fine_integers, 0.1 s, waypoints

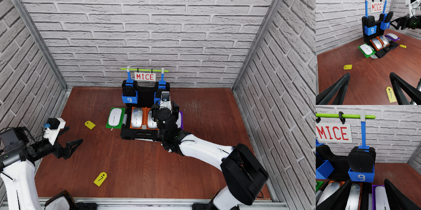R 407 -86 249, 99 -2 -16, -2 -100 3, 71. L 239 292 244, 72 -57 -40, -62 -78 0, 91. Camera -119 -43 881, 63 -1 -77, 0 -100 2
40726,-8643,24897,23682,118,20061,7081,23903,29190,24447,22338,-7851,14592,9099

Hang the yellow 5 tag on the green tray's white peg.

37728,-11644,21897,25217,821,18296,6888,23892,29166,24500,22299,-7850,14602,9180
